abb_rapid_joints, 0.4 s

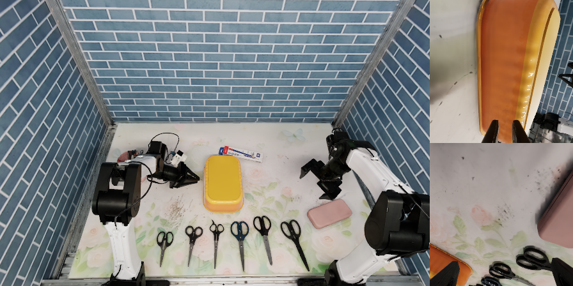R joints -5 97 77 -67 -12 48, 316 -298 117, 7 21 -97, -79 -59 -19, 88. L joints -4 117 71 -30 59 -18, 378 134 62, 5 -86 -51, 6 -50 86, 12. Camera -118 78 887, 64 -2 -77, -1 -100 2
T_ROB_R: MoveAbsJ [-4.6,96.6,77.0,-67.1,-11.6,47.6], vmax, fine, tool0;
T_ROB_R: g_MoveTo 87.9;
T_ROB_L: MoveAbsJ [-3.5,116.7,70.6,-29.5,58.6,-18.3], vmax, fine, tool0;
T_ROB_L: g_MoveTo 12.4;

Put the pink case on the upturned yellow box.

T_ROB_R: MoveAbsJ [-6.6,90.6,68.4,-64.8,2.5,57.3], vmax, fine, tool0;
T_ROB_R: g_MoveTo 88.2;
T_ROB_L: g_MoveTo 10.8;
